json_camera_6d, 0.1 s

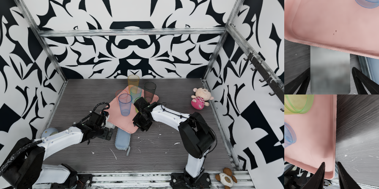R -27 195 888, -37 53 77, 79 61 -4, 26. L -229 224 904, 15 22 96, 95 25 -20, 90. Camera 883, 0 -62 -78
{"right": {"position": [-0.027, 0.195, 0.888], "rotation": [0.493, -0.590, 0.640, 0.789, 0.613, -0.042], "gripper": 0.026}, "left": {"position": [-0.229, 0.224, 0.904], "rotation": [0.286, -0.943, 0.171, 0.947, 0.250, -0.201], "gripper": 0.090}}

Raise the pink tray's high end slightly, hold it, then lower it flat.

{"right": {"position": [-0.024, 0.199, 0.892], "rotation": [0.502, -0.590, 0.632, 0.786, 0.617, -0.048], "gripper": 0.014}, "left": {"position": [-0.228, 0.226, 0.919], "rotation": [0.282, -0.949, 0.141, 0.947, 0.252, -0.197], "gripper": 0.090}}
